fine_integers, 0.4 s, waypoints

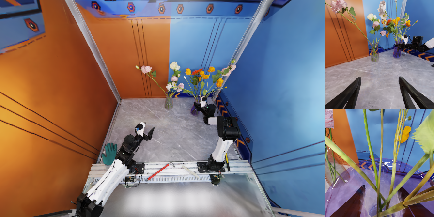R 533 -293 166, 96 27 -8, 27 -96 1, 69. L 236 161 233, 84 -55 -3, -55 -84 0, 79. Camera -133 59 878, 64 -1 -77, -2 -100 -1
53332,-29328,16603,-21596,-3037,-20002,6880,23618,16087,23307,19289,-5730,18657,7913

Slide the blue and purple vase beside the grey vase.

53288,-29347,16234,-21903,-2986,-19645,8003,23618,16088,23324,19285,-5730,18661,8016
